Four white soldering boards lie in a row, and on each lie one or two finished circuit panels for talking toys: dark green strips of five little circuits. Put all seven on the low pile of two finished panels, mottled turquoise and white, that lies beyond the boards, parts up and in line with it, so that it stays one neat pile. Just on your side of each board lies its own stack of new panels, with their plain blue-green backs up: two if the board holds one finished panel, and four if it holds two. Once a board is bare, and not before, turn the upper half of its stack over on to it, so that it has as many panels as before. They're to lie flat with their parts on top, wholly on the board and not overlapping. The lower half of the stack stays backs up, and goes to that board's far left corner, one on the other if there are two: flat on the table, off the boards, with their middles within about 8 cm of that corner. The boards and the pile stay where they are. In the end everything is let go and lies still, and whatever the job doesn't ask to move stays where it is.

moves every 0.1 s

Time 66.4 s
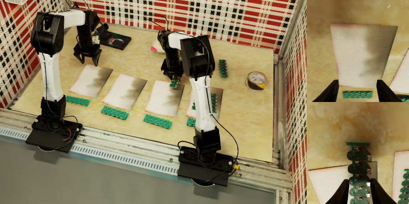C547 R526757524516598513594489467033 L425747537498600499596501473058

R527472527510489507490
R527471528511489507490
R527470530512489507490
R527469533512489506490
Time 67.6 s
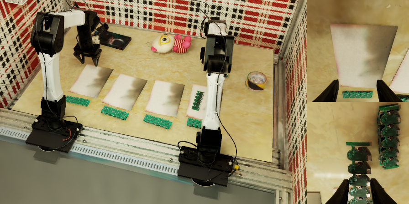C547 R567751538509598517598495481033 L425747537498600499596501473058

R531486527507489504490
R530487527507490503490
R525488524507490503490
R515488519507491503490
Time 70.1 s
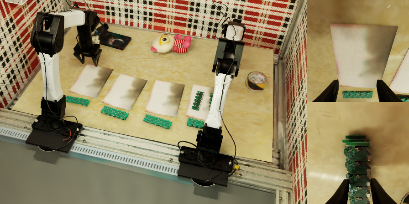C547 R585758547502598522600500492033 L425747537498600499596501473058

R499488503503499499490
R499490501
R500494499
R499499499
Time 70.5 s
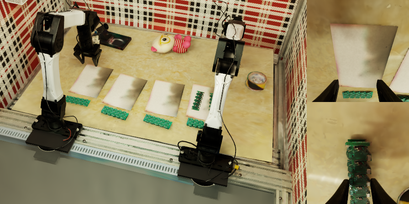C547 R585755548502597525600500492033 L425747537498600499596501473058

R500501498
R500501498
R500501498
R500501498
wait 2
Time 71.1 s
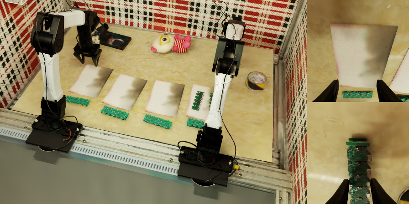C547 R584755548502597524600500493033 L425747537498600499596501473058

hold
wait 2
R501507500
R501514500
R501516500
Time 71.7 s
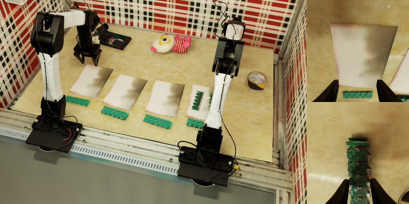C547 R584757547502597523600500493033 L425747537498600499596501473058

R501516500
R502510502
R502507502
R501507501500501500526
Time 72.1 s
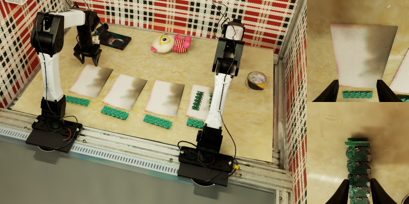C547 R584758548502597524600500493037 L425747537498600499596501473058

R501507500500501500526
R501507500500501500517
R501508500
R500506499
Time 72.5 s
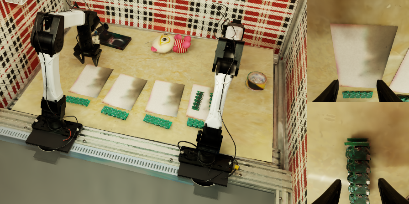C547 R584759548502597524600500493057 L425747537498600499596501473058

R500503499
R500490499
R500478500
R497468494498501500500
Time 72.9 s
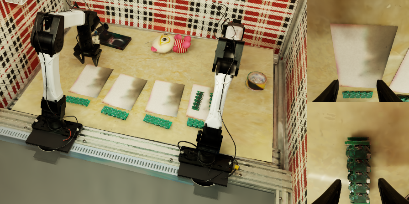C547 R584759547502597524600500493057 L425747537498600499596501473058

R494462488497502501500
R486469473494503501500
R481472461493503502500
R478473457493503501500
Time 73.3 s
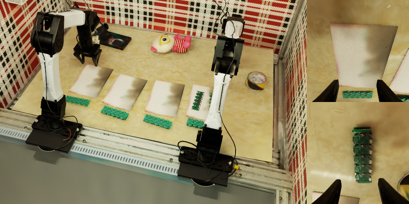C547 R581749541502598520600500491057 L425747537498600499596501473058

R479475458494504501500
R480480459494504501500
R480486458493504501500
R480488457493504501500
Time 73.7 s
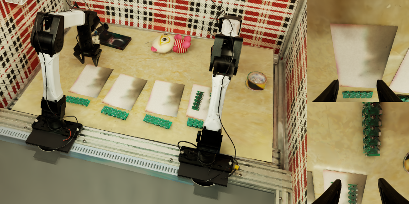C547 R574743529501599515599500489057 L425747537498600499596501473058

R479487457493504501500
R480486457493505501500
R480486457493505500500
R480488456493505500500
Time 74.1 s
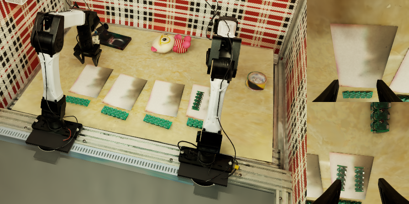C547 R567739517501599510599500486057 L425747537498600499596501473058

R480489456492504501500
R481490457492504501500
R484491461493504501500
R486494465493504500500
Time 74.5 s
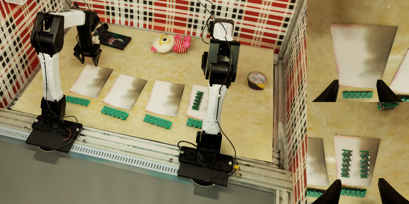C547 R561735506501600506599500484057 L425747537498600499596501473059

R488495470494504500500
R491496475494503500500
R493497478494503500500
R495497480495503500500
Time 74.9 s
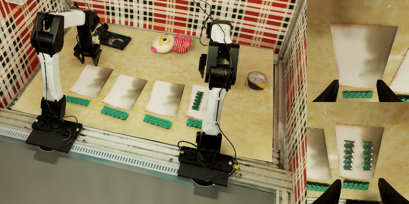C547 R558734501501600504598500482057 L425747537498600499596501473059

R495498481495502500500
R495498482495502500500
R495497483496502500500
R495497483496502500500
